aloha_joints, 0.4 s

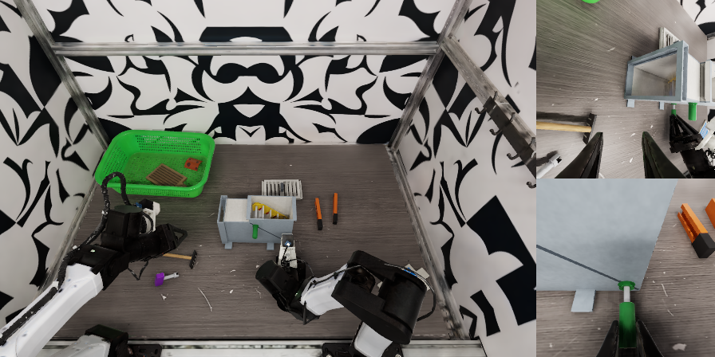R joints 56 95 24 22 47 38, 270 -122 25, 85 -4 -52, -3 -100 3, 13. L joints -14 60 37 -22 19 -37, 274 176 136, 55 -48 -69, 7 -79 61, 34. Camera -108 -57 884, 62 -1 -79, -1 -100 1
[-0.251, 1.040, 0.647, -0.391, 0.327, -0.647, 0.38, 0.977, 1.657, 0.417, 0.387, 0.820, 0.664, 0.15]

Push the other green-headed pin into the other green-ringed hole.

[-0.251, 1.040, 0.647, -0.391, 0.327, -0.647, 0.38, 0.978, 1.657, 0.420, 0.392, 0.825, 0.679, 0.13]
